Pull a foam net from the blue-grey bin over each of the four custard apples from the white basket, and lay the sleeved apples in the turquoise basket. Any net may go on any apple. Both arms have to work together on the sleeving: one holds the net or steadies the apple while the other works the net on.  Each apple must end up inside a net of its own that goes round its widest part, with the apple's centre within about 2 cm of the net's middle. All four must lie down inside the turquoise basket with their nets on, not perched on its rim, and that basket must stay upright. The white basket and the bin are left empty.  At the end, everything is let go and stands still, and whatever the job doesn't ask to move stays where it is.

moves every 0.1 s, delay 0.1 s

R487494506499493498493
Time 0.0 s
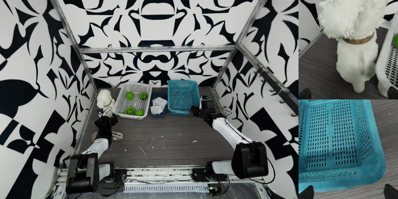C551 R587693382502572569597515482092 L422699374470541586592490537092

R475489512497487496493
R473486514497486496500
R467480518498483495500
R465481517497481494500
R470485513497483494500
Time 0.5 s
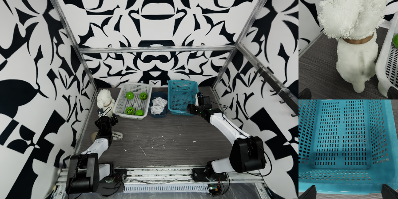C551 R577689388493575565599510499086 L422699374470541586592490537092

R467489513497482494500
R465492513496480493500
R469493513497483494500
R466493514497482494500
R464495514496480493500
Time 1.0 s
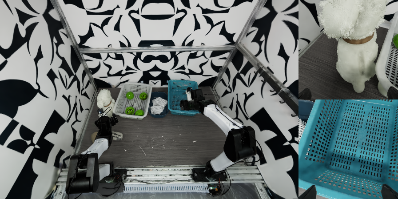C551 R565687393486579559598503519086 L422699374470541586592490537092

R468494513497483494500
R465497514497481494500
R464499512496480494500
R468498512497482495500
R465501512496481495500
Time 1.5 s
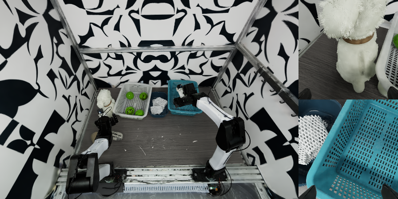C551 R552687400479583552592498540086 L422699374470541586592490537092

R463503511495480494500
R468502510496482495500
R467506508496481494500
R470508505495482494500
R469507508496483495500
